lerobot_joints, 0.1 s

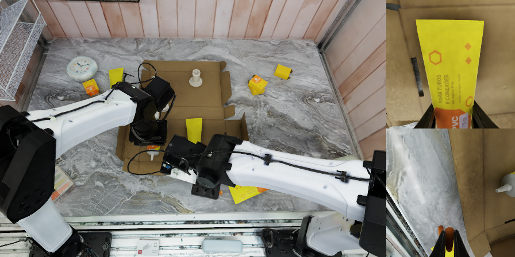R joints 62 95 65 -56 7 -16, 159 -47 71, 13 -1 -99, 97 -21 13, 11. L joints -35 107 72 -52 1 -33, 285 104 41, 4 -6 -100, -3 -100 5, 40. Camera -5 8 702, 45 -3 -89, -2 -100 3
{"right_j1.pos": 62.4, "right_j2.pos": 95.4, "right_j3.pos": 65.4, "right_j4.pos": -56.3, "right_j5.pos": 7.5, "right_j6.pos": -15.9, "right_grip.pos": 12, "left_j1.pos": -34.5, "left_j2.pos": 106.9, "left_j3.pos": 72.4, "left_j4.pos": -51.8, "left_j5.pos": 1.4, "left_j6.pos": -32.6, "left_grip.pos": 43}

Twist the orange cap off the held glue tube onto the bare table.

{"right_j1.pos": 60.9, "right_j2.pos": 96.0, "right_j3.pos": 61.6, "right_j4.pos": -54.9, "right_j5.pos": 1.0, "right_j6.pos": -19.0, "right_grip.pos": 0, "left_j1.pos": -34.2, "left_j2.pos": 108.4, "left_j3.pos": 71.5, "left_j4.pos": -48.0, "left_j5.pos": -3.0, "left_j6.pos": -32.9, "left_grip.pos": 33}
